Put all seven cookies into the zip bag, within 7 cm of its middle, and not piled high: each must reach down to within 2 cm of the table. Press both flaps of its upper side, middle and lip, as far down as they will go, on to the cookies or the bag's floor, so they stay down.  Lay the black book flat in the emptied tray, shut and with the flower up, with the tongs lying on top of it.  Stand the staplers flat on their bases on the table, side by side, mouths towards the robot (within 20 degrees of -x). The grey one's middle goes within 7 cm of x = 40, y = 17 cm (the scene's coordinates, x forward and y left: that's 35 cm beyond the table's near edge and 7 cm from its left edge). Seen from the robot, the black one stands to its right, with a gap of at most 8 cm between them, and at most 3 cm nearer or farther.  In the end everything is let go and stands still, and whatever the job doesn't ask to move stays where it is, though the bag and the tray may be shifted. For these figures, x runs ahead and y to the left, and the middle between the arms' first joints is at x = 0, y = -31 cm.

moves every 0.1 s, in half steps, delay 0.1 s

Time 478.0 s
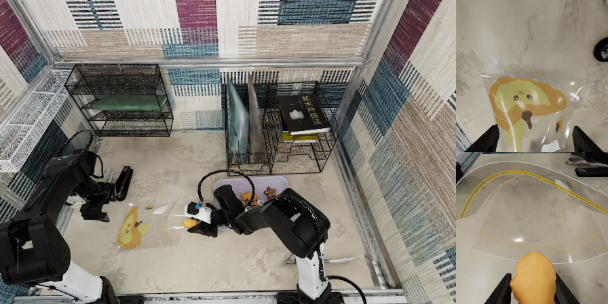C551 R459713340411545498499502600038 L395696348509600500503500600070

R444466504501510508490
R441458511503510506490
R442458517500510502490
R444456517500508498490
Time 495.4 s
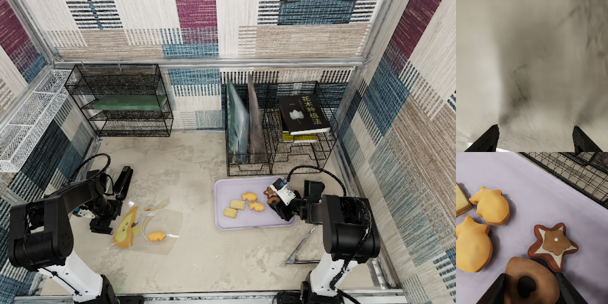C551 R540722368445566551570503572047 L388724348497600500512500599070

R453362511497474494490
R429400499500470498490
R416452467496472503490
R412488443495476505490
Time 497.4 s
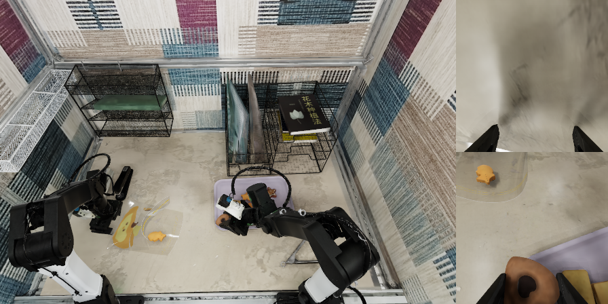C551 R488712345421559518527506596047 L388724348497600500512500599070

R429476491513492514490
R428470495513494516490
R425464500515494517490
R418464495514492518490
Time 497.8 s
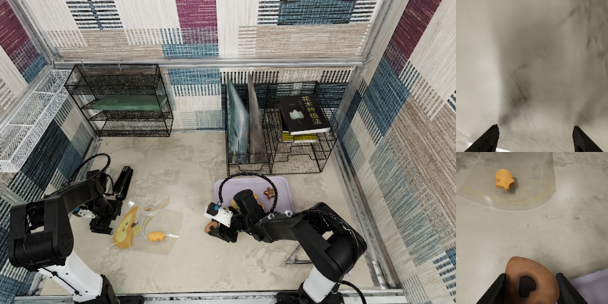C551 R478714339419557512519506598047 L388724348497600500512500599070

R421460501514492518490
R437452514515498517490
R449460524515502517490
R456470527513504514490
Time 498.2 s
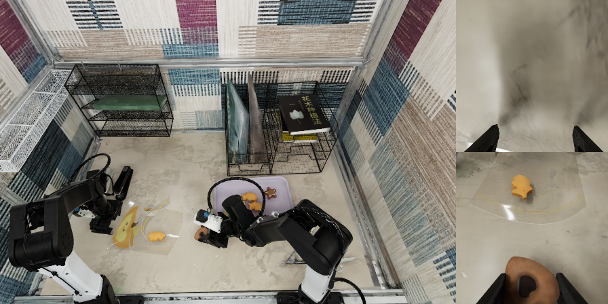C551 R471715335417555508513505599047 L388724348497600500512500599070

R458478528510504512490
R460476528510504512490
R462470527513504514490
R464468525513504514490
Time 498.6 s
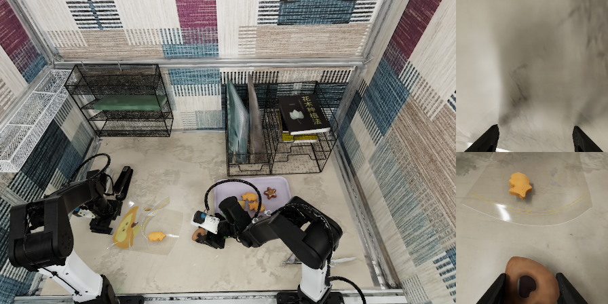C551 R468719336417555508514506599047 L388724348497600500512500599070

R464468525513504514490
R462468525513504514490
R464466525513504514490
R468462524511504514490
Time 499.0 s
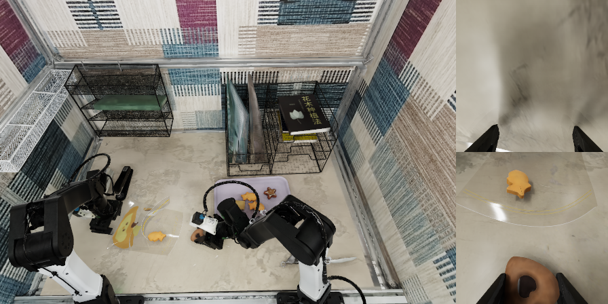C551 R467721336417555509514505599047 L388724348497600500512500599070

R472458524511504514490
R472456524510502512490
R473458521510502512490
R475460521510502512490
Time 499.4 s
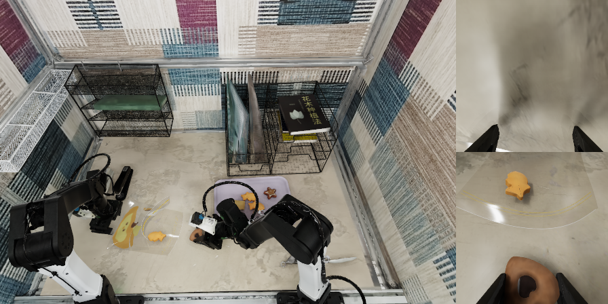C551 R465720338416553510514504599047 L388724348497600500512500599070

R481468516508502509490
R488476510505502507490
R493484505
R496488503
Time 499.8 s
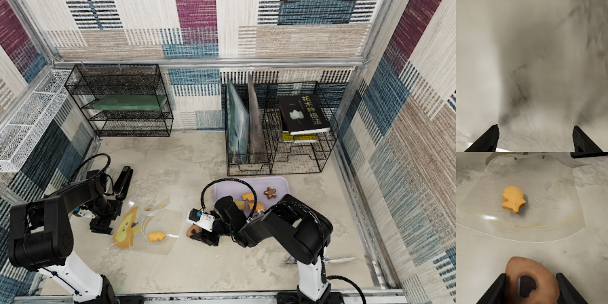C551 R464717339414550512515502599047 L388724348497600500512500599070

R498492502
R500494500
R500494500
R500494500
R500494500
R500496500
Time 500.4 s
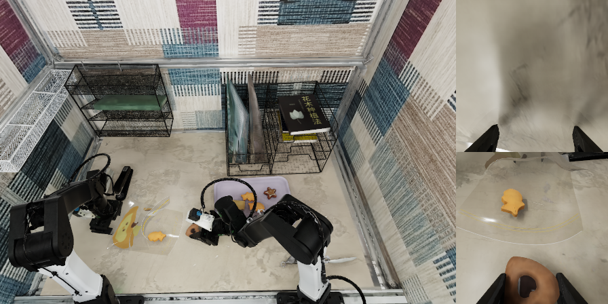C551 R463717339414550512515502599047 L388724348497600500512500599070

hold
hold
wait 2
R484506503512510500490
R469510508527520501490
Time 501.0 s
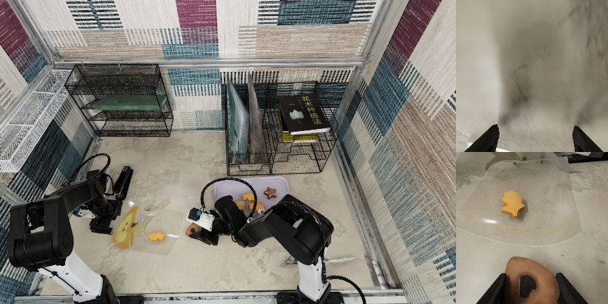C551 R463716340414549514516500599047 L388724348497600500512500599070

R457516510535528502490
R461532518538536499490
R473542528532536496490
R476536533528534497490
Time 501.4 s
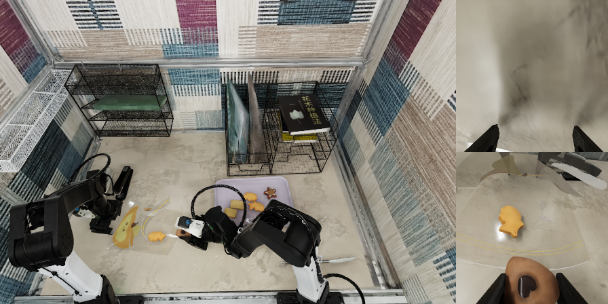C551 R454717338415544530524483595047 L388724348497600500512500599070

R477522539518526501490
R471510540513518502490
R470508536508512500490
R469516528504508499490
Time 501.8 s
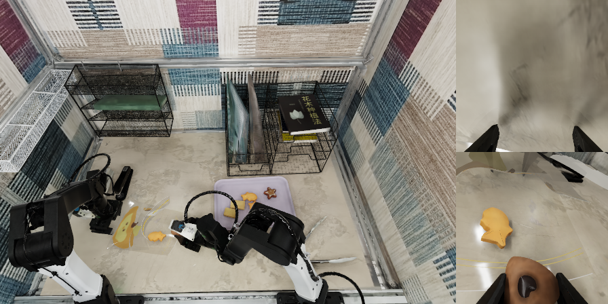C551 R448717343418539542534475591047 L388724348497600500512500599070

R469526520499504496490
R468534516497502493490
R464536517496502491490
R459540518496502491490
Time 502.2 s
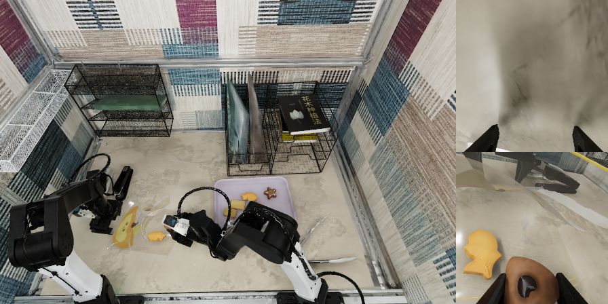C551 R442715346417536543535474590047 L388724348497600500512500599070

R457546518494502489490
R457550518493502487490
R476552513493504487490
R493550505493504487490
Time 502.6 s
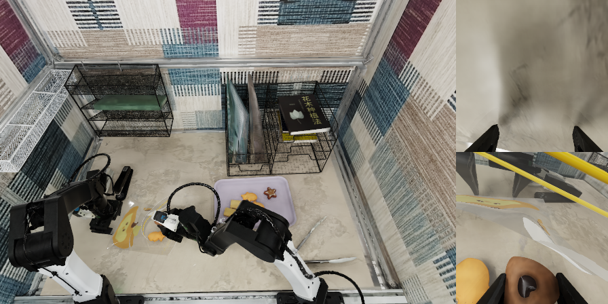C551 R433714350417535543535474590047 L388724348497600500512500599070

R506552499492502487514
R508552499493502487511
R508548499494502489510
R506546499494502491500
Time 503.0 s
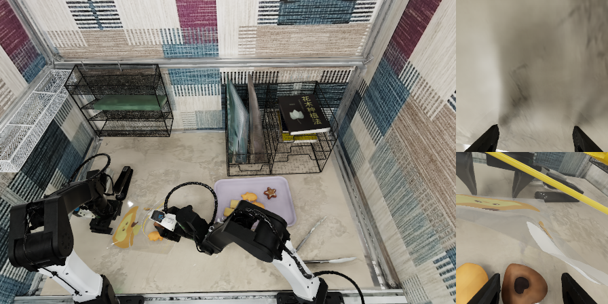C551 R433716349418538543535474590058 L388724348497600500512500599070

R506540499494502491500
R506526499497502494500
R519492492
R536468485
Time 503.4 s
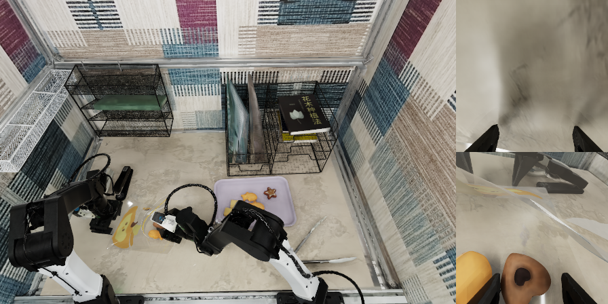C551 R435720349419540543535474590058 L388724348497600500512500599070

R560456474495502495500
R576440470493504495500
R578426471492508500500
R556440483494508503500
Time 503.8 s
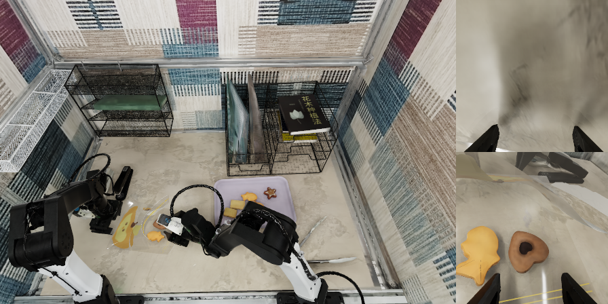C551 R444715344422546542535476591058 L388724348497600500512500599070

R561452487494508501500
R572464484491510498500
R589462477491510496500
R566458486494508501500
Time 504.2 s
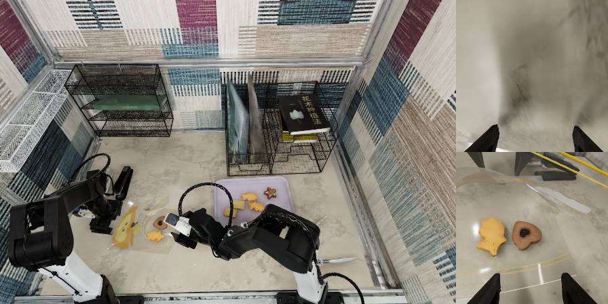C551 R454709340424549543538480590058 L388724348497600500512500599070

R568464506494510501500
R579482518493510497500
R597490520489510496500
R571486511494506499500
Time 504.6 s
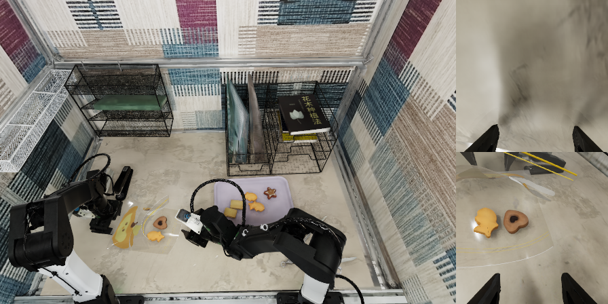C551 R464707343428552546544482588058 L388724348497600500512500599070

R563486513494502499500
R566490514492500500500
R583494519489500498500
R566492514494500499500
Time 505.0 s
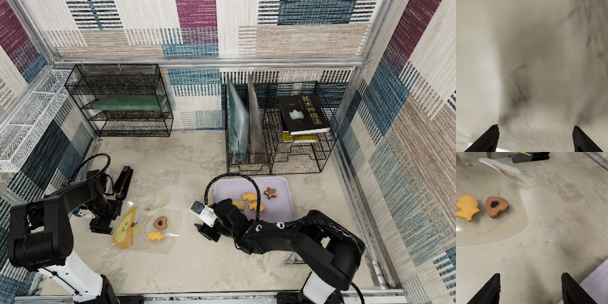C551 R475706348432555548549486586058 L388724348497600500512500599070

R561492509494496499500
R562496507493494497500
R580496514491496498500
R563494509
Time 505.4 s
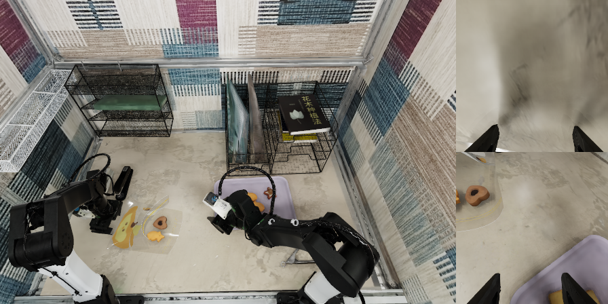C551 R486705354435558548553489584058 L388724348497600500512500599070

R558494503496494499505
R562498503493494497505
R575496510491496498500
R558492507496496499500
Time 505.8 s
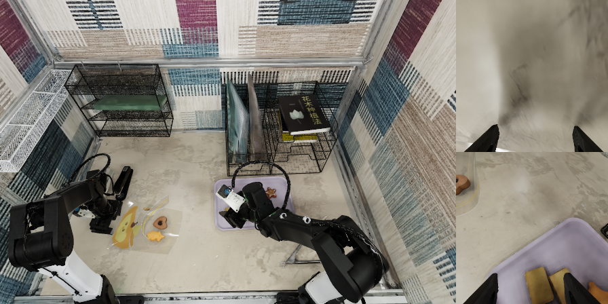C551 R499706359439563548557493582062 L388724348497600500512500599070

R552488507496492499500
R553482510498492498500
R568476524498494500500
R550474519
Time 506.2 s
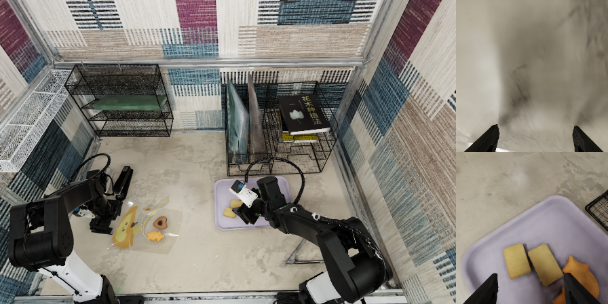C551 R510707363442566547559495580062 L388724348497600500512500599070

R545476514500492502500
R551482513496492501500
R565484520494494499500
R550488515496496501500
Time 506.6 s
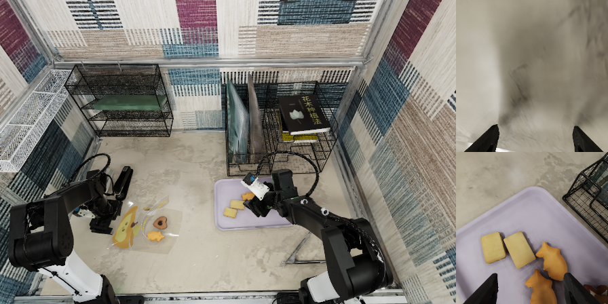C551 R519705367444568547561496579062 L388724348497600500512500599070

R546496508494492499500
R550498507492492500500
R567492520492496500500
R552490515496496501500
